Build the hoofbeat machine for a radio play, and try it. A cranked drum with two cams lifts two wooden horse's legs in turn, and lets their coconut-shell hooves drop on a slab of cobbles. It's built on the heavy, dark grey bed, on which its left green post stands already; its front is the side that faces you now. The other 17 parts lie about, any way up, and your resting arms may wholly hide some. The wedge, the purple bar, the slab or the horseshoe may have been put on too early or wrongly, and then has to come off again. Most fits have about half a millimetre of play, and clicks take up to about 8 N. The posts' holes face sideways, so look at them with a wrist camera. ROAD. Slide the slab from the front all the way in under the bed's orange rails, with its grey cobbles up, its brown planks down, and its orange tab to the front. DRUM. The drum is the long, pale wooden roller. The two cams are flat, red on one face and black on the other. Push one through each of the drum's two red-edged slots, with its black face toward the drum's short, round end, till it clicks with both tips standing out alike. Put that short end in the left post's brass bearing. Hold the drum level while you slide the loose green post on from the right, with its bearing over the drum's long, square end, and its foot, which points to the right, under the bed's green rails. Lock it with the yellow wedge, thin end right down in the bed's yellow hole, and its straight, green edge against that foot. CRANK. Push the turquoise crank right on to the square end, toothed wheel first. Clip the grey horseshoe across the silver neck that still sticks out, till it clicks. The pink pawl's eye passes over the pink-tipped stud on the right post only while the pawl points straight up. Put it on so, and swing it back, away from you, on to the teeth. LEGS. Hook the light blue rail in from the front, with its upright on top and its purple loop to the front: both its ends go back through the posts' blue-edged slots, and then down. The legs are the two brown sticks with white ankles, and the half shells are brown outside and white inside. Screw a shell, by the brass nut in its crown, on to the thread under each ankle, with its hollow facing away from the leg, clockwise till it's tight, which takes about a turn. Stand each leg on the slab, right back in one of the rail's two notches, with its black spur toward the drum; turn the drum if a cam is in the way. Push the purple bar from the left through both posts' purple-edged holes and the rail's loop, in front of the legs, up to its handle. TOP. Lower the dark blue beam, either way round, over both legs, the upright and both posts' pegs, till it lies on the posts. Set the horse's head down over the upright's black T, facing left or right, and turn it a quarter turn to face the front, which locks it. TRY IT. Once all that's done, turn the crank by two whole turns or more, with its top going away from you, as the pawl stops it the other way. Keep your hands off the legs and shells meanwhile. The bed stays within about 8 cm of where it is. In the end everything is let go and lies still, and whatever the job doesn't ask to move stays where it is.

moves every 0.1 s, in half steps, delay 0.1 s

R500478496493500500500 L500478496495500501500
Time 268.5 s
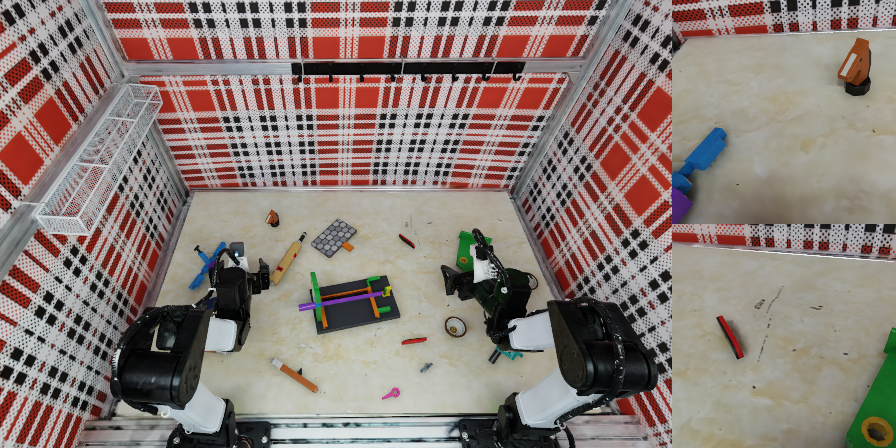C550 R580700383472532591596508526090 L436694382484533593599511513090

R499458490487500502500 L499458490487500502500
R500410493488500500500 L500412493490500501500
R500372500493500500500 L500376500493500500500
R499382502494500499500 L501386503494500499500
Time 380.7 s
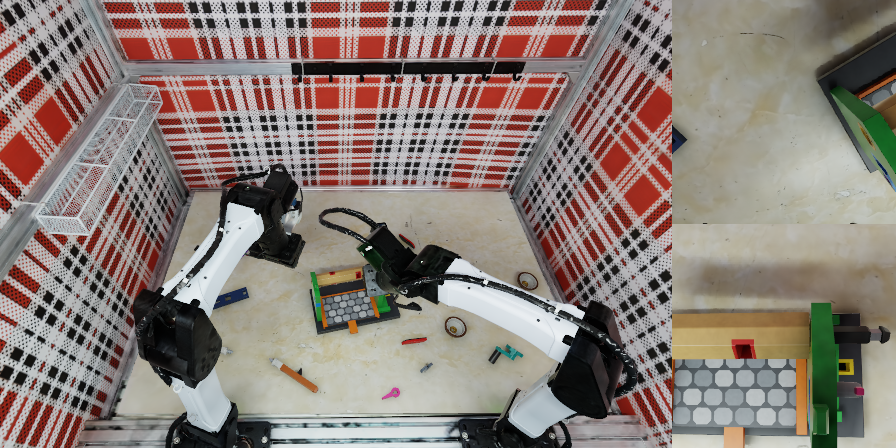C550 R522681358483585550598508519030 L468672368506598518594500466053

R530526488492504482500
R523520493495504485500
R516518496496502491500
R508514498497500494500
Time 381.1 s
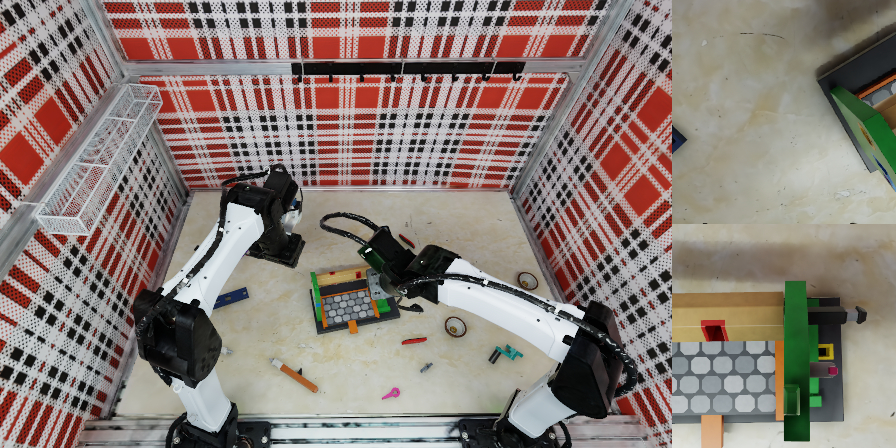C550 R526682356489587548598503517030 L468672368506598518594500466053

R503512499
R502512501
R500510500
R500506500
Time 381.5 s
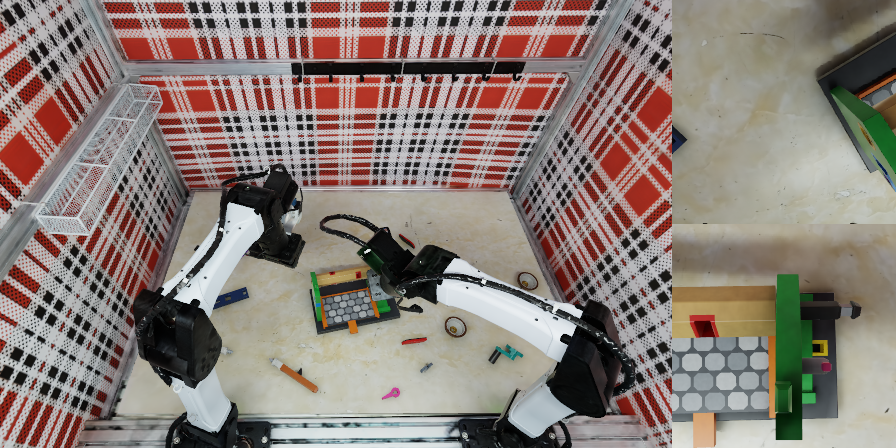C550 R527684356491588547599501517030 L468672368506598518594500466053

hold
hold
hold
R520484482498492492505
R543468462495482481505
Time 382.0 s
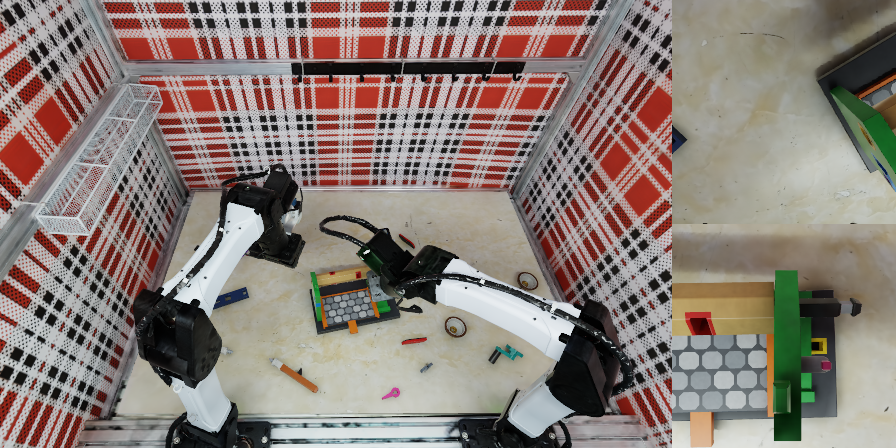C550 R527684356492588547599500517031 L468672368506598518594500466053

R571456454492466465500
R591440451494452455500
R604442466490432446500
R609452480486418436500
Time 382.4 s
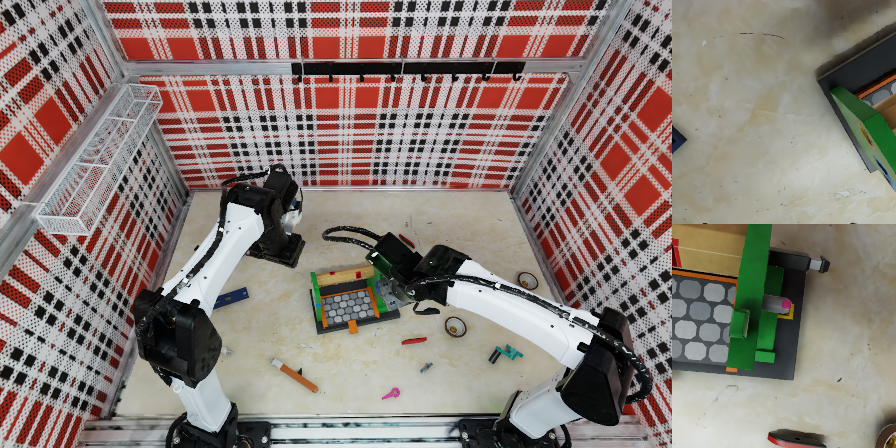C550 R536681350499591541593485534035 L468672368506598518594500466053

R605468499481410433500
R595480507476402435500
R587494521471400439500
R581506531468398444500
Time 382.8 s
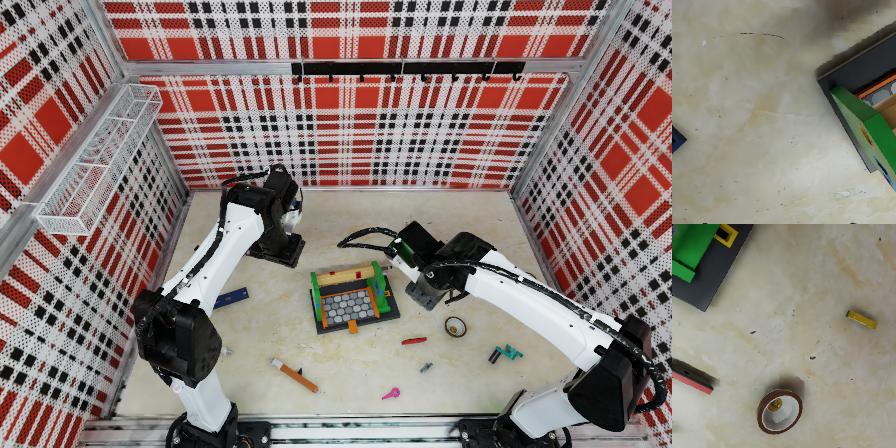C550 R555678352515593533559465573035 L468672368506598518594500466053

R572526547461398447500
R564540556458396450500
R557558573454398457500
R550566585452398463500
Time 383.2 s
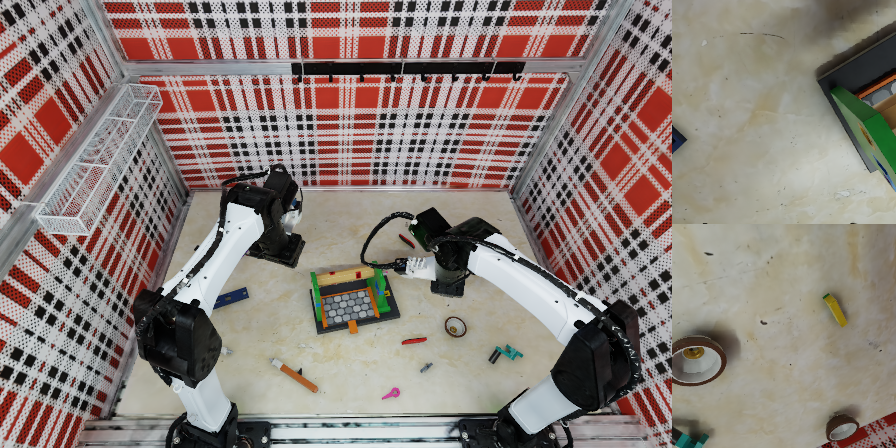C550 R568686361527594520512476596035 L468672368506598518594500466053

R532570595458414473500
R516574595465428480500
R502562580478450490500
R497550565487468495500
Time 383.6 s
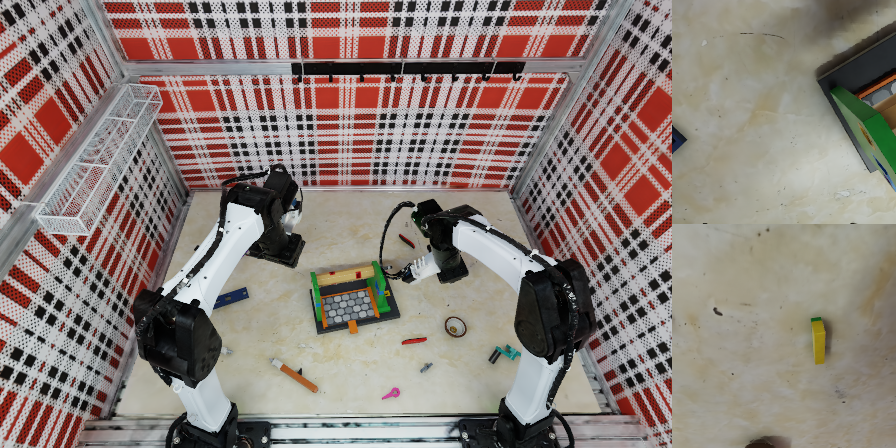C550 R572701376533594511477497597035 L468672368506598518594500466053

R500538539494484499500
R509534524497494501500
R511520509
R507510500
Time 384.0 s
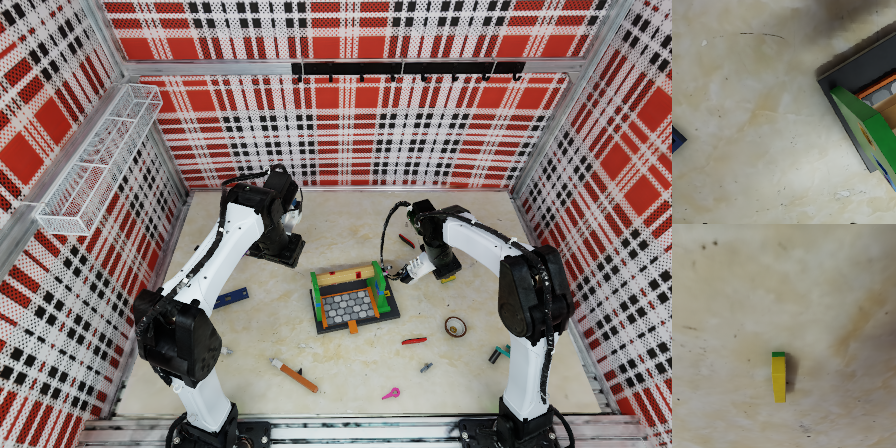C550 R572707381533594512471498596035 L468672368506598518594500466053

R504508493494498499500
R502506489494498499500
R503506488492498498500
R503506488492498498500
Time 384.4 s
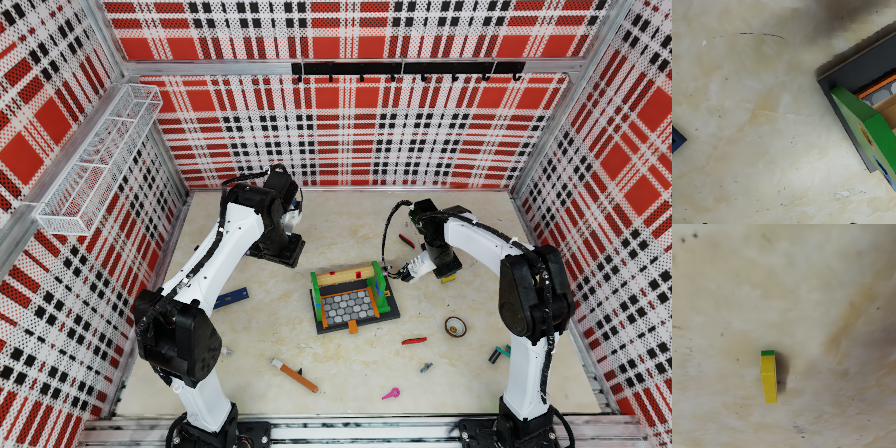C550 R572707382532594513471496596035 L468672368506598518594500466053

R504506486492500498500
R504504489494500499500
R503502490
R501500494
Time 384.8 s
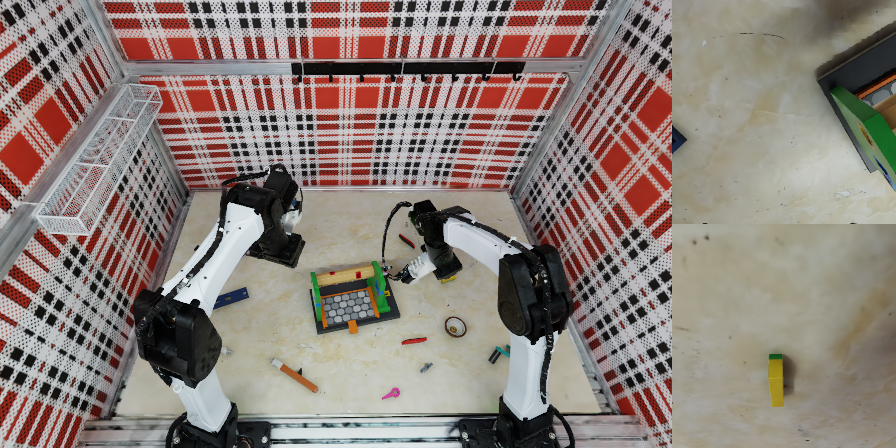C550 R573708381533594511470499595035 L468672368506598518594500466053

R500500496
hold
hold
hold
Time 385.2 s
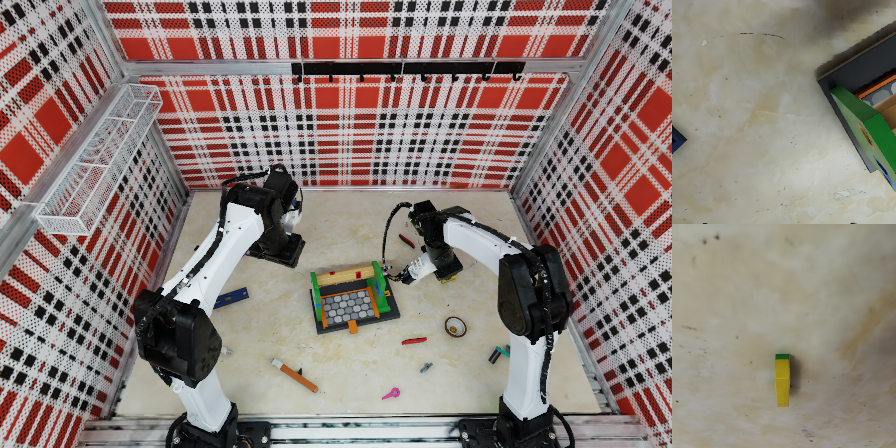C550 R573708381533594510470500595035 L468672368506598518594500466053

hold
R503516506
R509534512503498502500
R514550515
R517558519505498503500
R513550521506498501500
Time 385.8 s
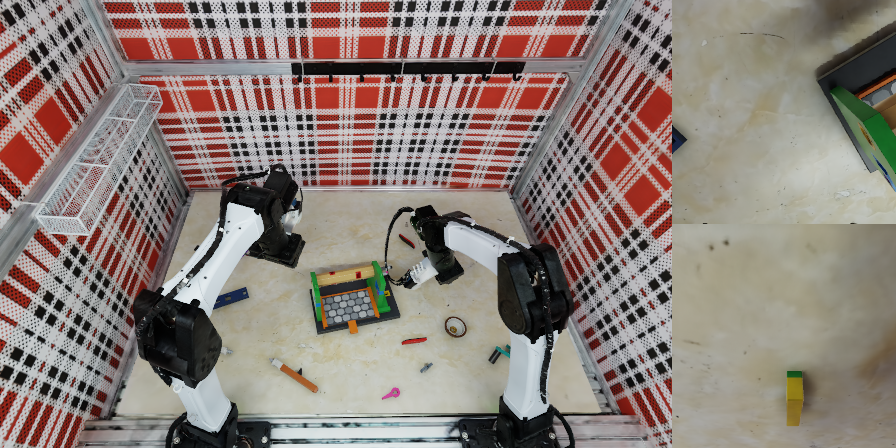C550 R576715380534594509470502595035 L468672368506598518594500466053

R509540524508498502500
R507532520506498501500
R507528516
R506520513503500502492
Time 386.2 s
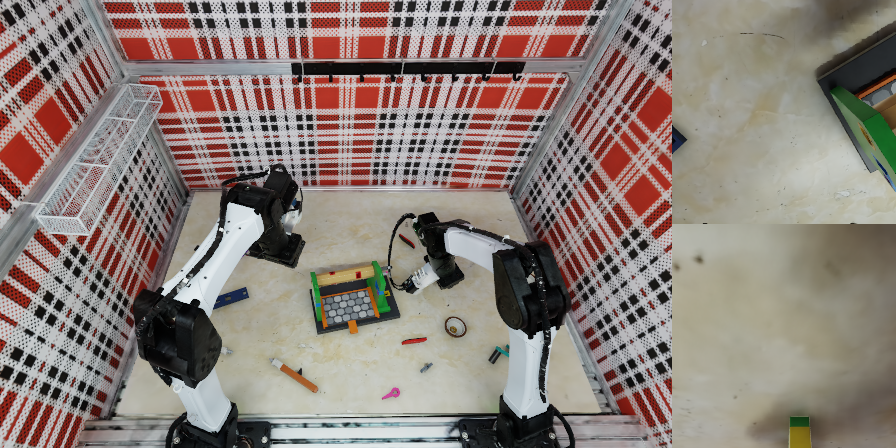C550 R577720380534594509469502595035 L468672368506598518594500466053

R503512511503500502492
R499506513503500502495
R498502511
R498502511
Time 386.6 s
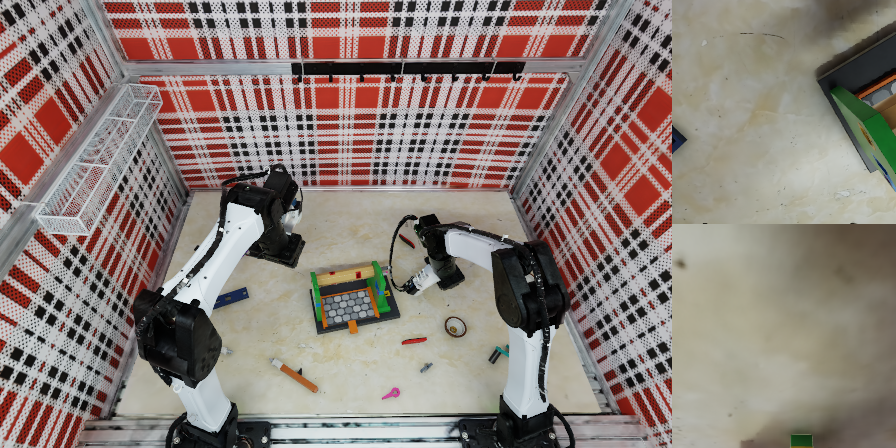C550 R578722380534594509469502595028 L468672368506598518594500466053

R498502511
R499502509
R499500509
R499498506
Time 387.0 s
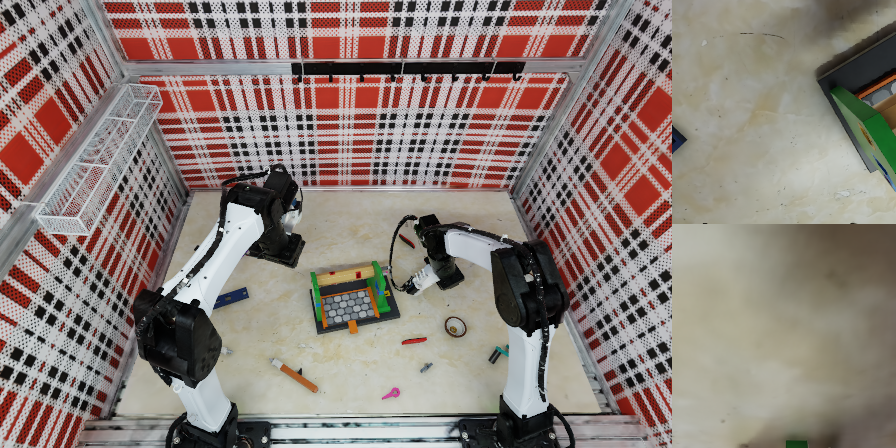C550 R578722381533594510469501595028 L468672368506598518594500466053

R500498504
R498498503
hold
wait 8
R500500500500500500472
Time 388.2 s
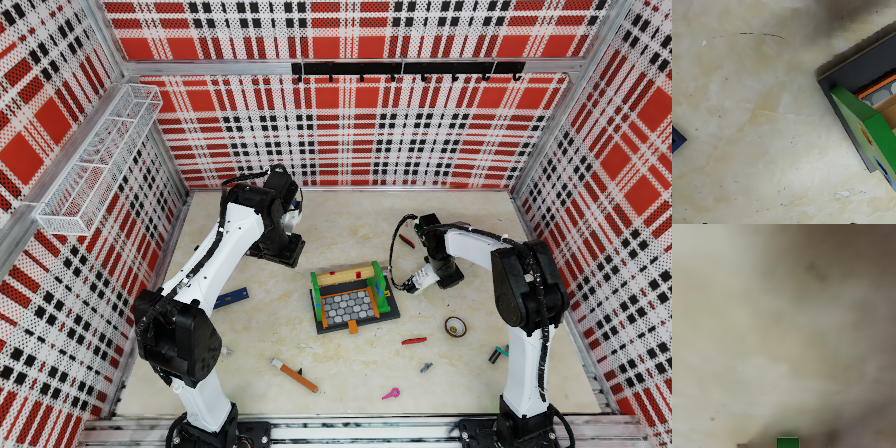C550 R578722382533594511469500595028 L468672368506598518594500466053

R500500500500500500472
R500500500500500500490
R500502496500502500493
R500502496500500500493
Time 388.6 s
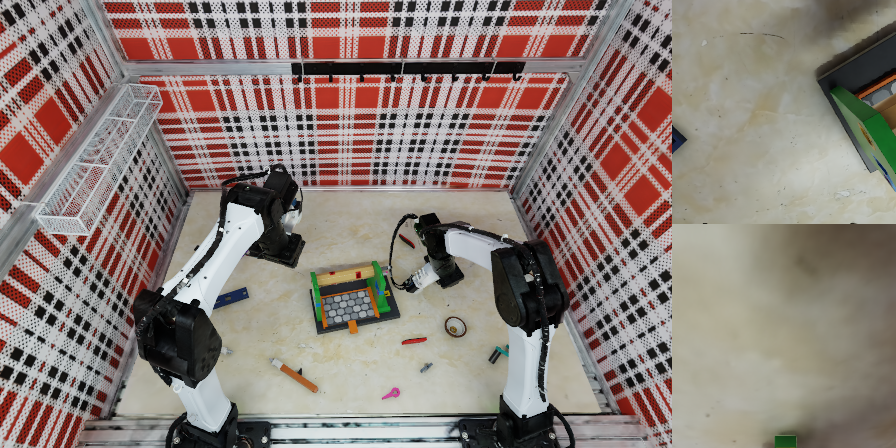C550 R578722382533594511469499595007 L468672368506598518594500466053

R500502496500500500493
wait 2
R502502497
R502502497
R500502496
R500500496
R500502496
R502500497
R502474489495500501493 L515492495511520504500
R500446484491500504493 L530482492524540510500
R494426475485500521493 L555470481544566516500
R486408480484500539493 L568458475558582520500
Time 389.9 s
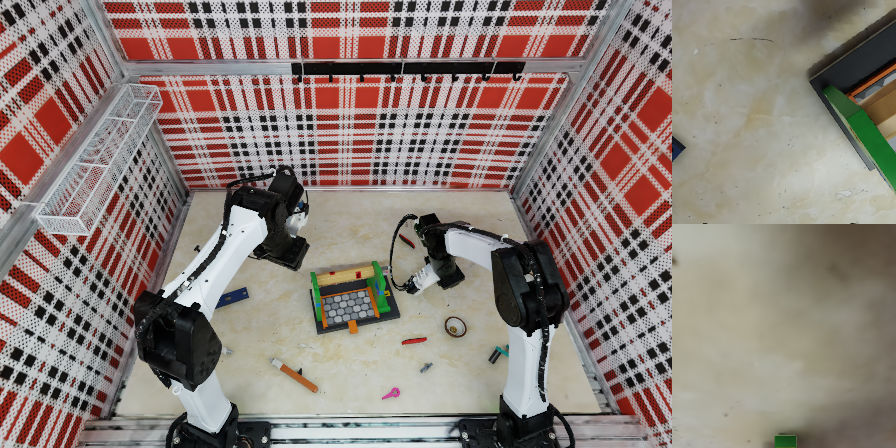C550 R578721380533594507469503595007 L472671366506598521590503456053

R467404485484502560493 L577458475569590522500
R447410480480502574493 L580460482575590523500
R416418474473502593493 L586480488579588523500
R393420465470502607493 L594490490582584522500
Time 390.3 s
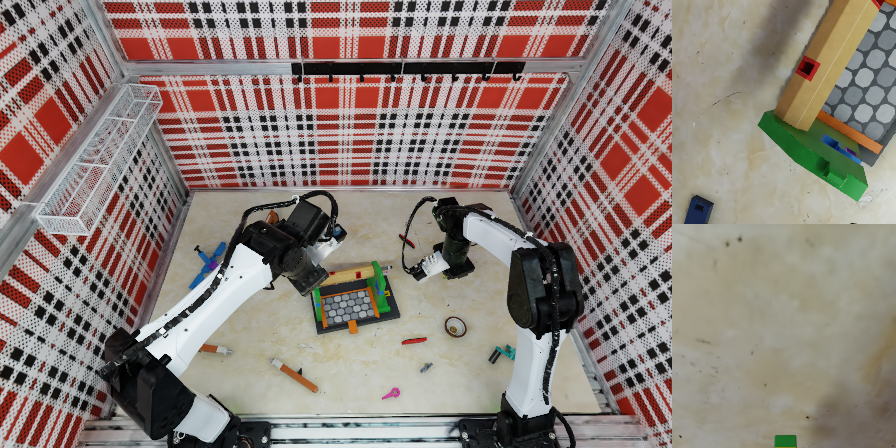C550 R573711378502600497472503596007 L487668354514588545554531422053

R379422469472504616493 L601508490588580519500
R371428471471504620493 L608514489594578513500
R364440476473506621493 L612532487598572506500
R361446484475508622493 L616534487599566500500
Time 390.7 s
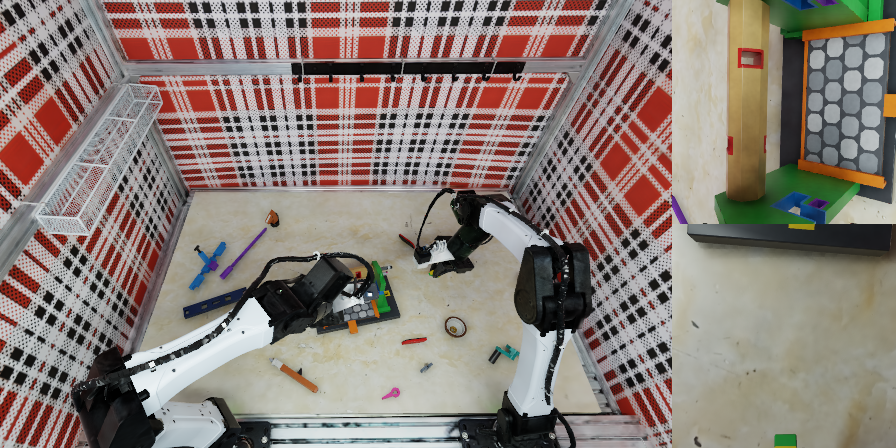C550 R559704375457590487474501597007 L499678345527575560514559420053

R365456486478510617493 L609534487590554492500
R369464486480510609493 L601526490583544486500
R387480494486508587493 L574530492561532487500
R402486501491506567493 L550534490542522492500
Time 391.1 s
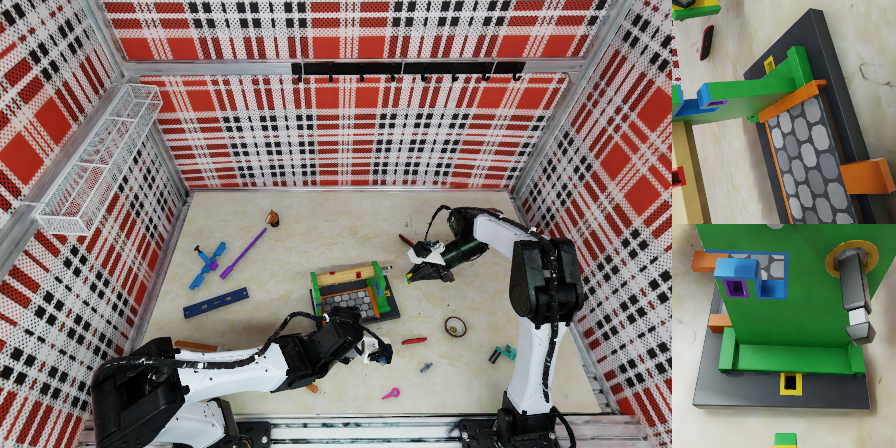C550 R539703370417553481479502598007 L512699336545556569481582446053

R427500506496506546493 L534498501529510487500
R449512507497506533493 L524470510522504483500
R473520507494504522493 L517458515517500480500
R484524504494502515493 L509466512512498484500
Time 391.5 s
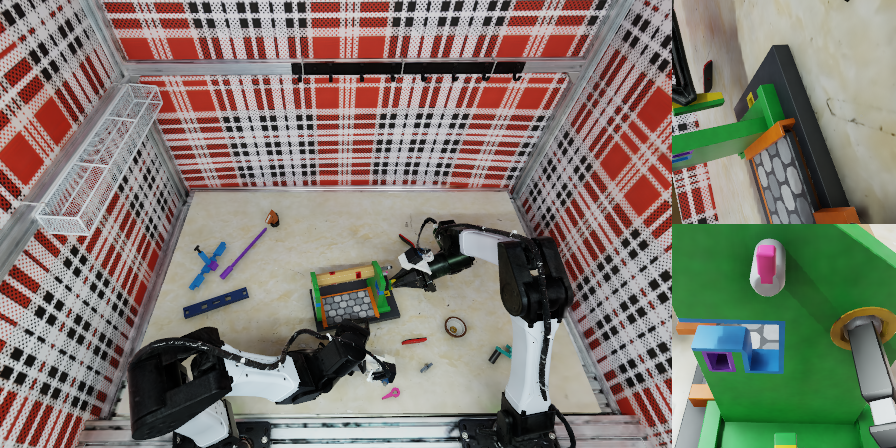C550 R531706369411541482480501598007 L516703334549551570478586454053

R487510502495500513493 L504476509510496487500
R488496500495500513493 L500480507509496489500
R488486500496500511493 L500482507508498491500
R488484500496500511493 L502486504504498493500
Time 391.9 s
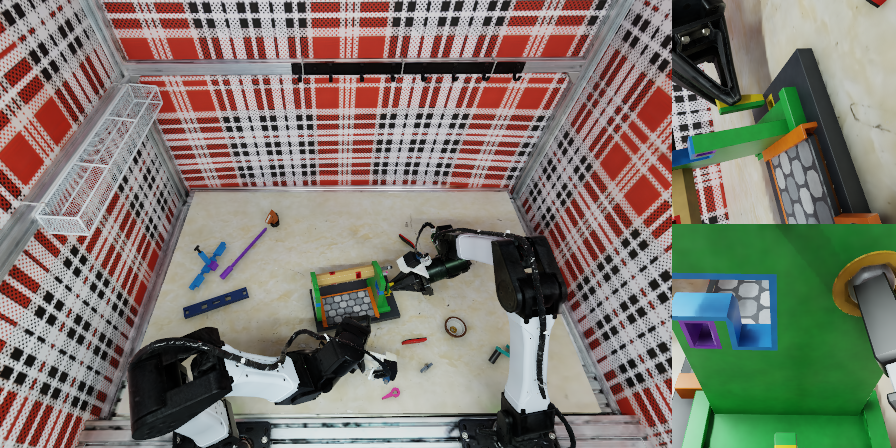C550 R530710369410540482481501598007 L516701335551547572481588456053

R488484500496500511493 L502488504503500495500
R488484500496500511493 L503492502
R490486501496500511493 L502496501
R492490502498500508493
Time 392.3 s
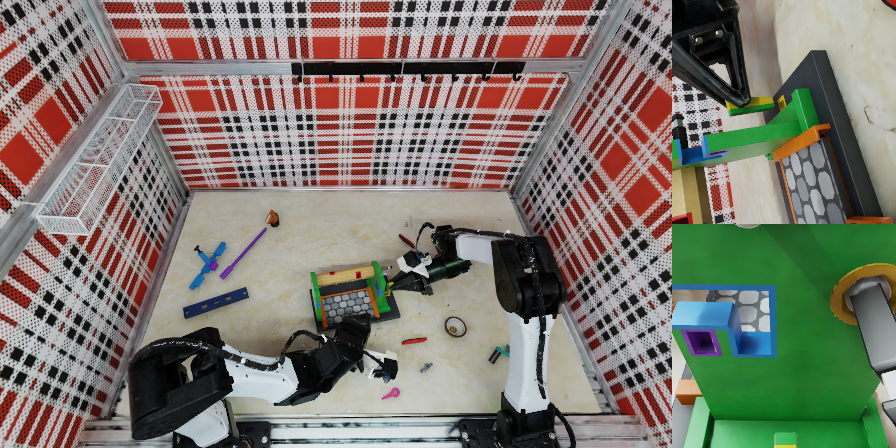C550 R530709369409538481481502598007 L517699336552544573483589458053

R495492501
R496492502
R498494503
R500496504
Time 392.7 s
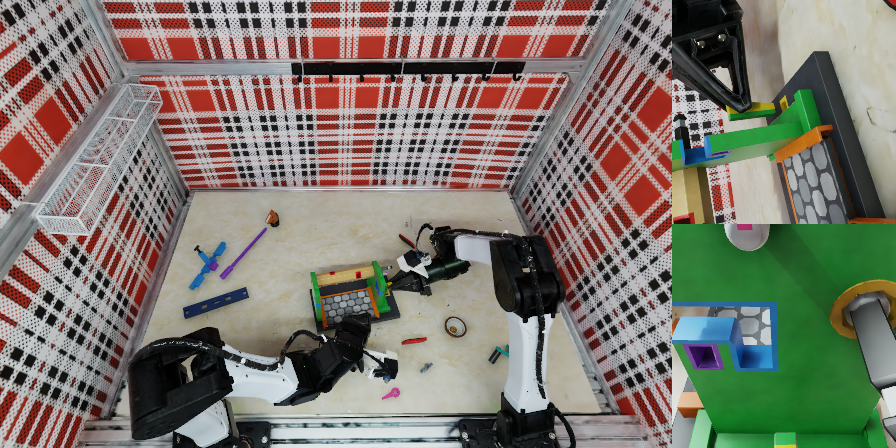C550 R529708369408535481480503598007 L517699336552544573483589458053

R500496504
hold
hold
hold
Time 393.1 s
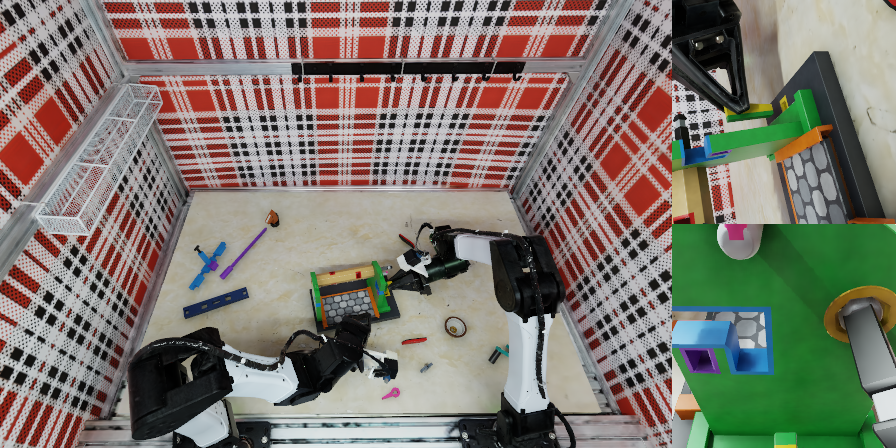C550 R529708369408535481481502598007 L517699336552544573483589458053

R505506503
R509514505498498499493
R507520504
R509526501
R509522493
R509514493
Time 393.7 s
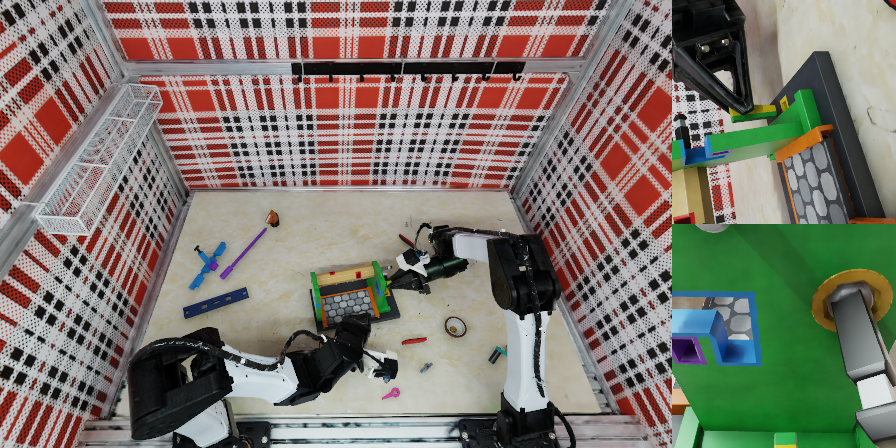C550 R529710370408535480479503598007 L517699336552544573484589458053

R507510495
R507510495
R507510495
R507510495
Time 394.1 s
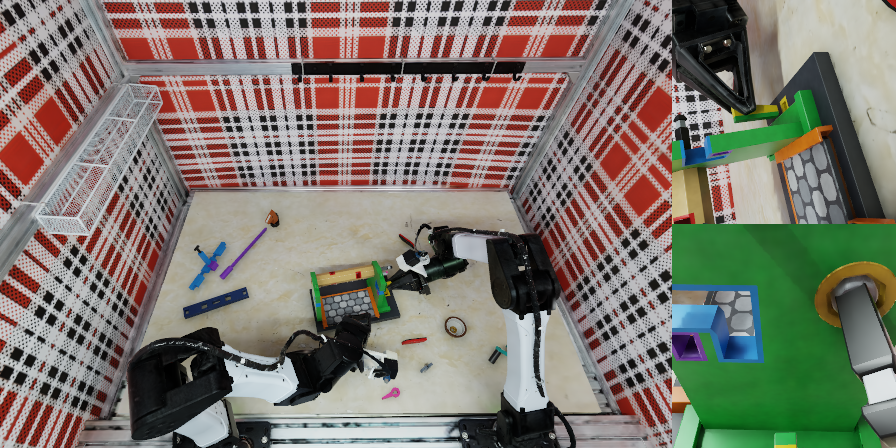C550 R529710370408535480479502598007 L517699336552544573484589458053

R506510494
R505510496
R505508496
R504506498
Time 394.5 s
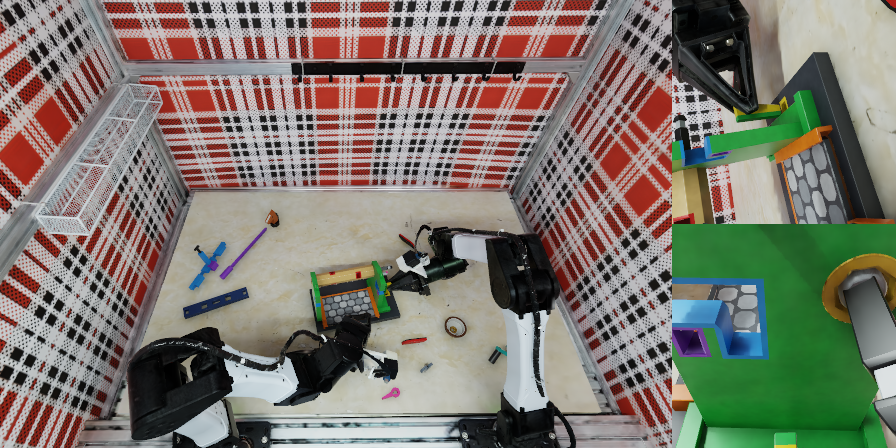C550 R529711370409535479479503598007 L517699336552544573483589458053

R504504498
R502504497
R501504498
R501504498
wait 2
R501504498
R500506500
R500508500
R501508503
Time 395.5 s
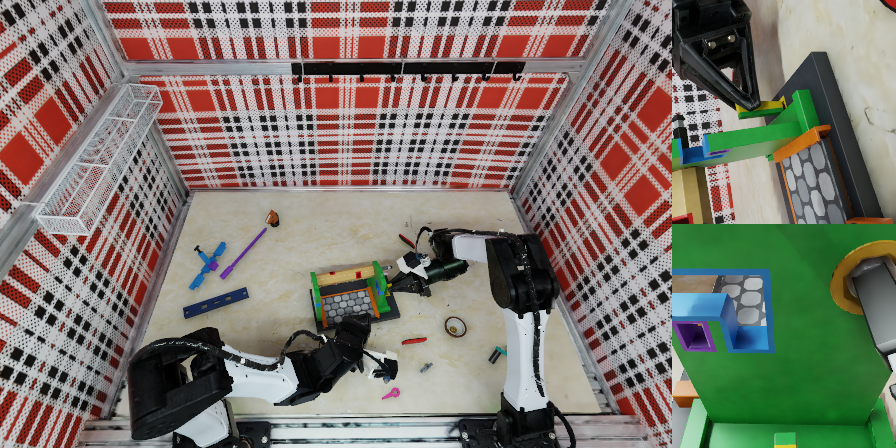C550 R529711369409535479479504598007 L517699336552544573483589458053

R501508503
R500508504
R500508504
R501508503
R501508503
R500508504
R501508503
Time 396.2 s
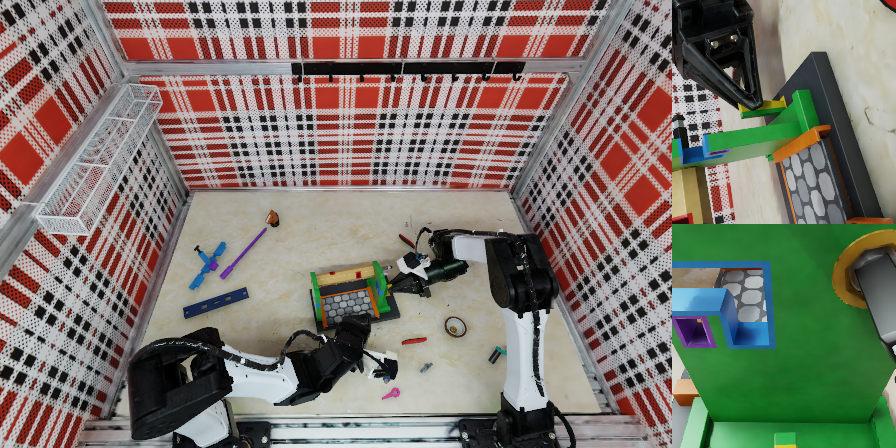C550 R529712369408534479479504598007 L517699336552544573483589458053

R501506503
hold
hold
hold
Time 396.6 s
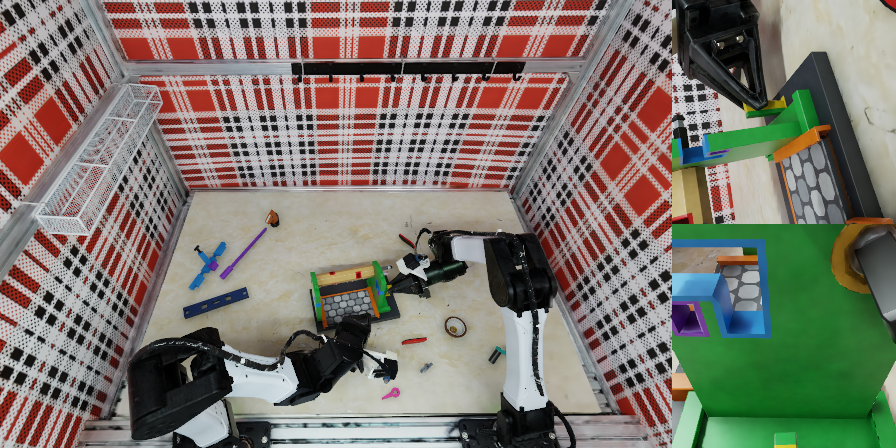C550 R529713369408534479479504598007 L517699336552544573483589458053

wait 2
R498502499
R495506497500498500493
R493512496
R493516496
R498526496500498496493
R500534496500498493493
R502530497498498492493
R503526495498498492493
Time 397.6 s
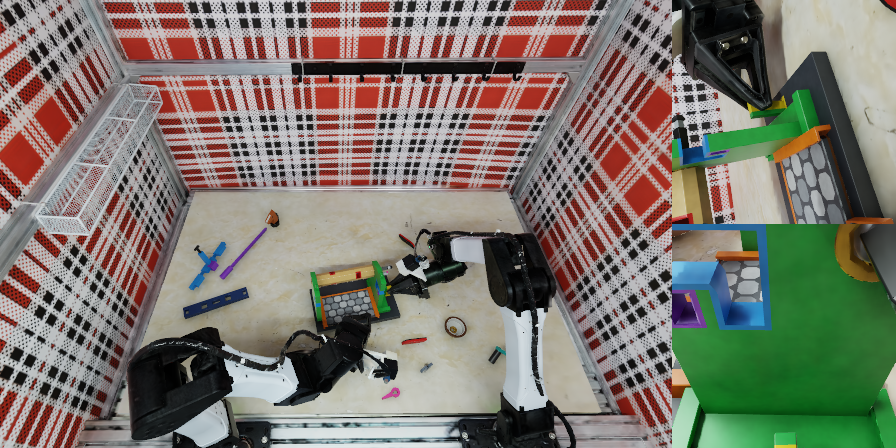C550 R529714369408534479479503598007 L517699336552544573483589458053

R501522494500498493493
R500522496500498493493
R500520496500498493493
R502520497500498493493
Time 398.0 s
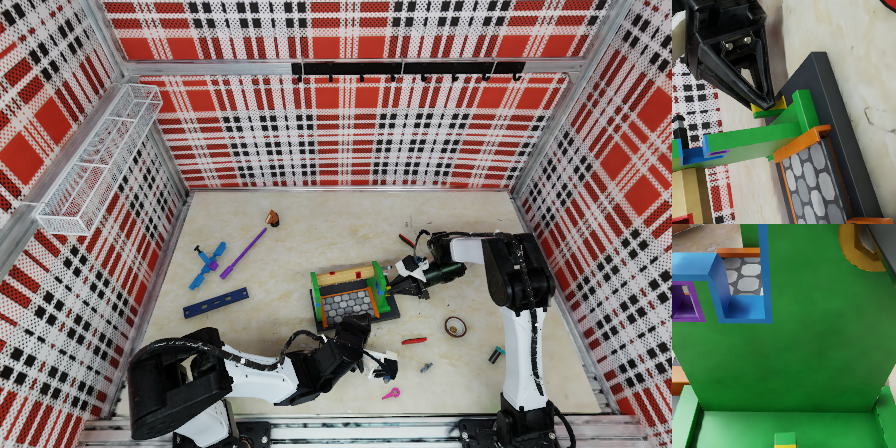C550 R529715369409535479479503598007 L517699336552544573483589458053

R502520497499498495493
R502518497499498495493
R504506500499500497493
R505496503499502502493
R505496503499502502524
R502496501499500502524
R500494500499502502518
R498482503500502507500
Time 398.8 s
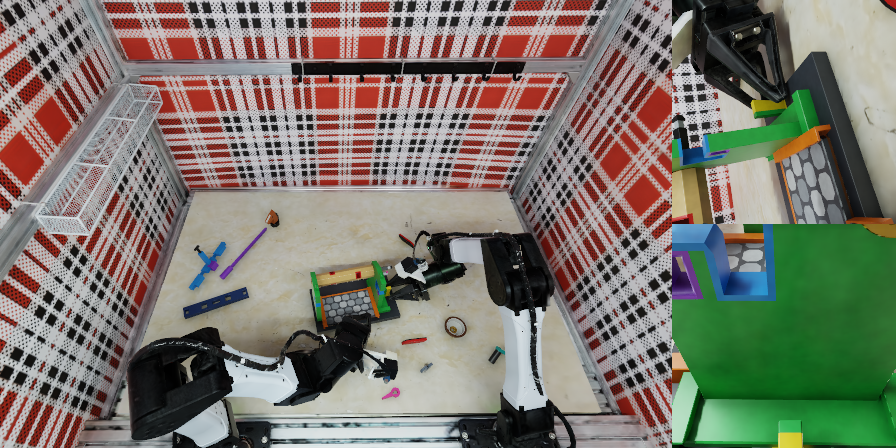C550 R529717369410537478478504598030 L517699336552544573483589458053

R495476504501502510500
R495476504499502509500
R519468504499500509500
R542460504498500508500
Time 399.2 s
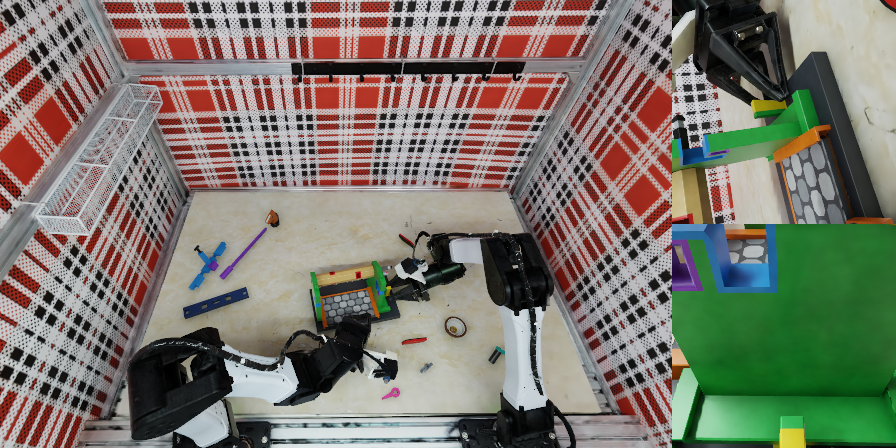C550 R530718369410537478478504598030 L517699336552544573483589458053

R553458512500502507500
R552464519500502507500
R526476506
R508486498497496505500
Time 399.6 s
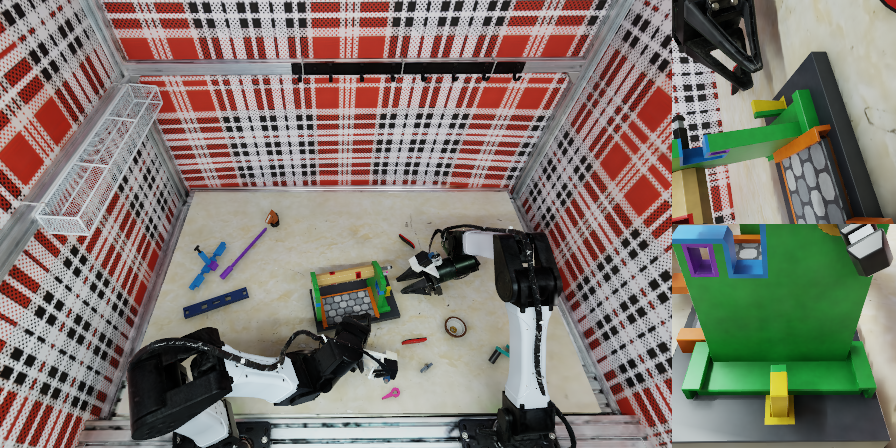C550 R539713373408536482481502598030 L517699336552544573483589458053

R498488492
R493490496
R494490499
R495490501
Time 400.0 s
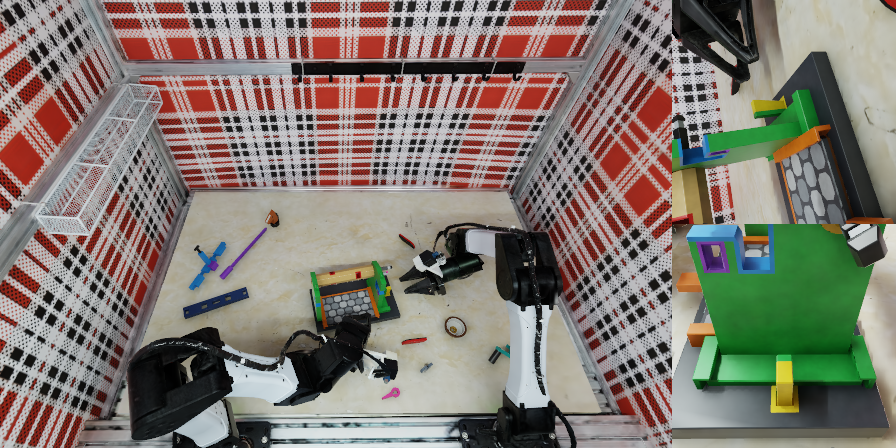C550 R540712372408535480480503598030 L517699336552544573483589458053

R495492501
R494494499
R494496499
R496498500
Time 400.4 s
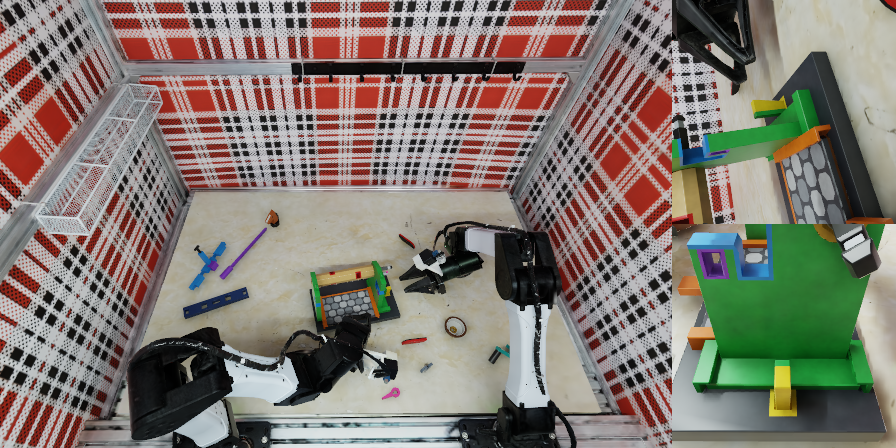C550 R539712372409535479479503598030 L517699336552544573483589458053

hold
hold
hold
R501496503
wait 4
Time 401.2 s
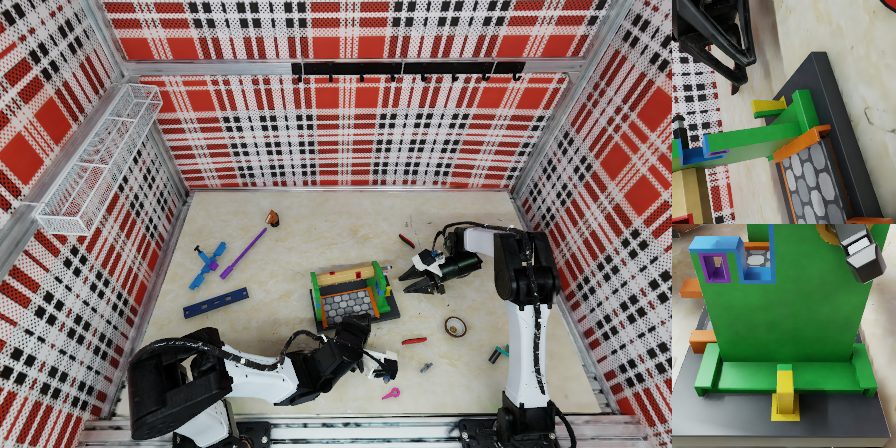C550 R539712371408534479479503598030 L517699336552544573483589458053

hold
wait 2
R525504533498520480505
R549508563494538462505
R578500601497568450500
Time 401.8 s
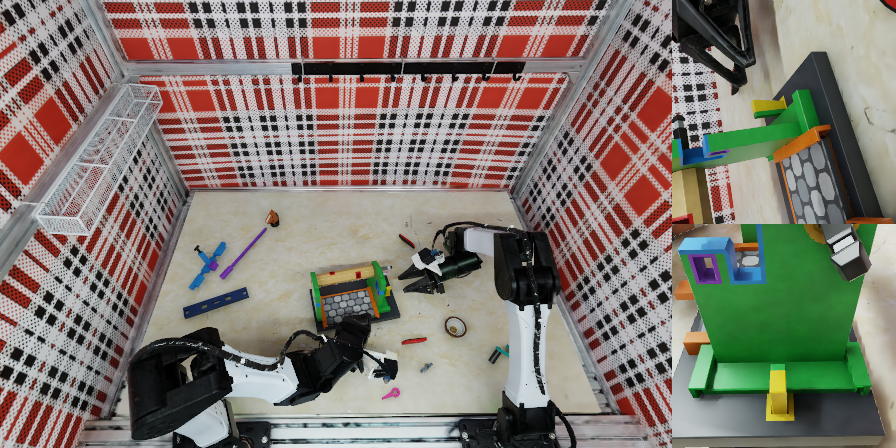C550 R539712373408536481482506598033 L517699336552544573483589458053

R602484634505594445500
R609470643513614459500
R606464648518624473500
R593466631521616492500
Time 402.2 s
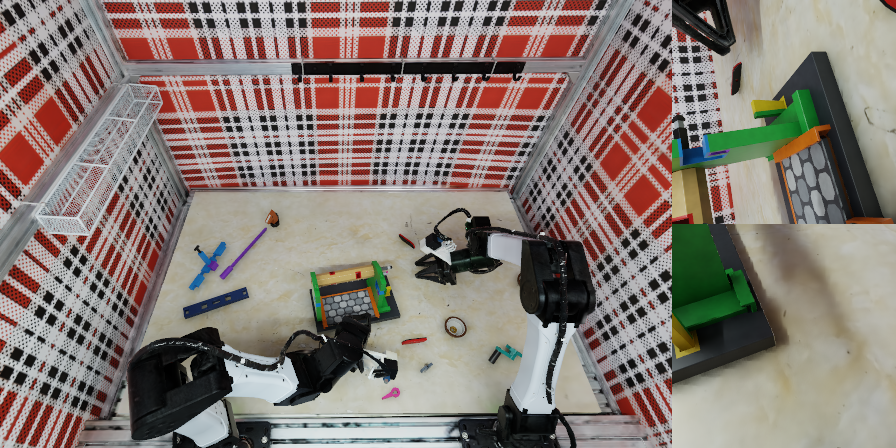C550 R553712385418555515524510597034 L517699336552544573483589458053

R584460621527604504500
R561458601530582508500
R547456586531564507500
R520462572530540501500
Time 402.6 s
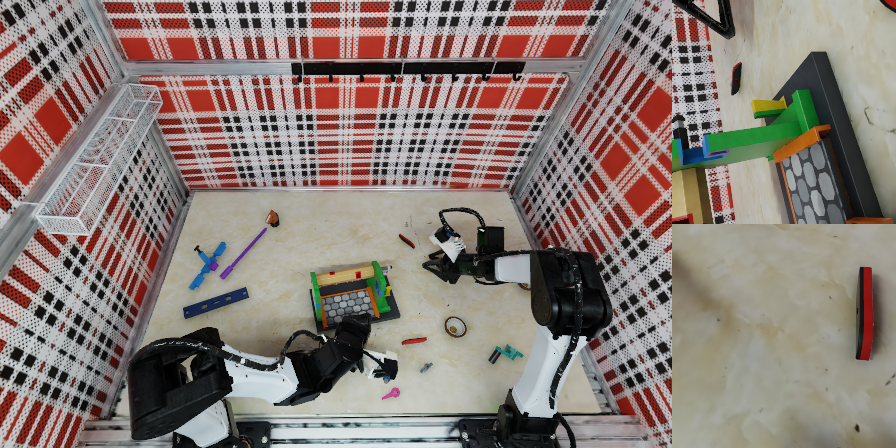C550 R564716396433556549565512575034 L517699336552544573483589458053

R503476562524522498500
R499482546521514496500
R500486535517510494500
R508476535519510495500
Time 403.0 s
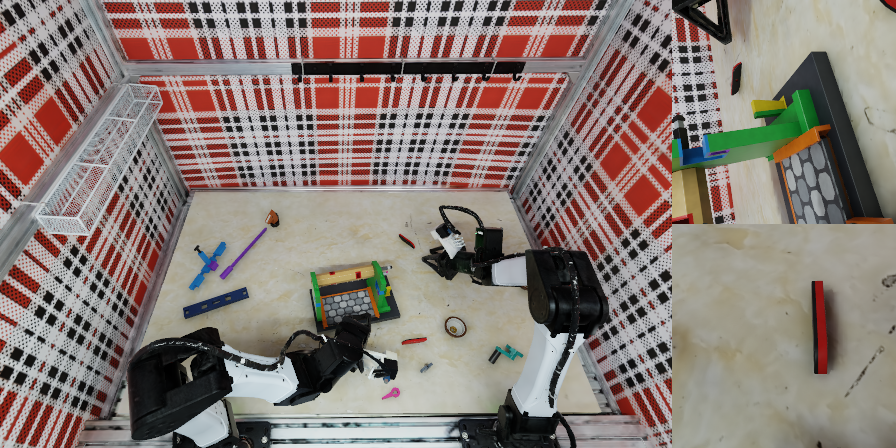C550 R563716399436554554569511571034 L517699336552544573483589458053

R511470537522510494500
R509470536522510494500
R510470534520510493500
R508474530519508495500
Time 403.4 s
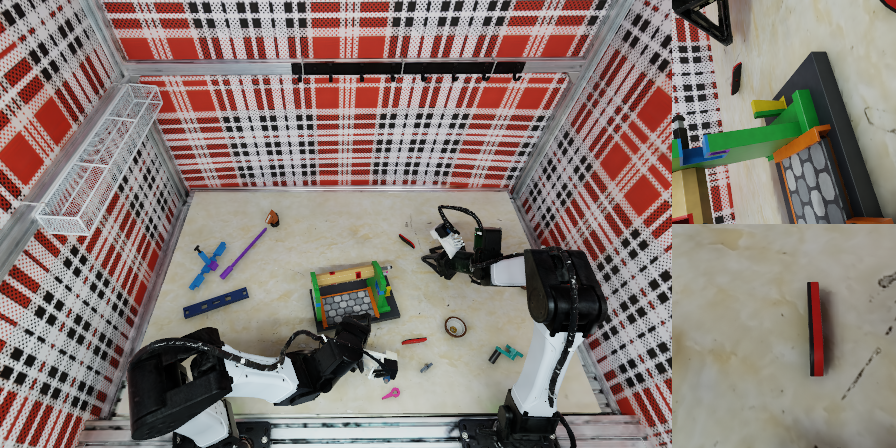C550 R564716401438554557571509570034 L517699336552544573483589458053

R505476524516504496500
R502478517513502498500
R501484510508500498500
R499488506
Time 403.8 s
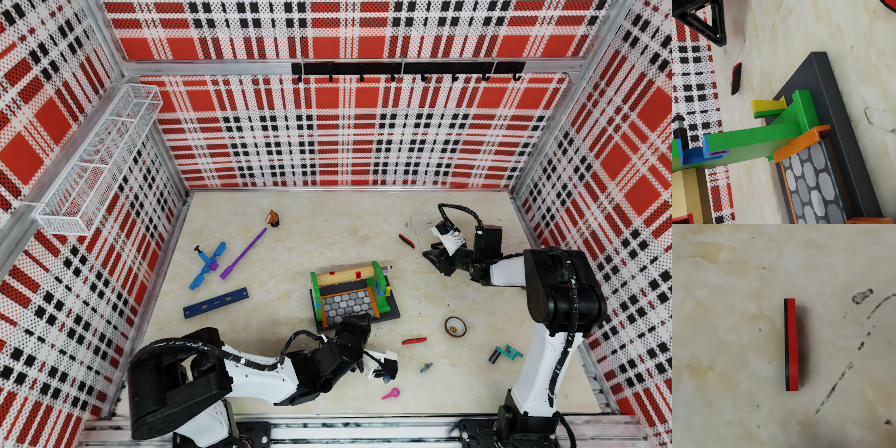C550 R565714403440552560573504569034 L517699336552544573483589458053

R499490502
R499492502
R499492502
R499492502
R499492502
R499492502
R499492502
R500494500
R498496499
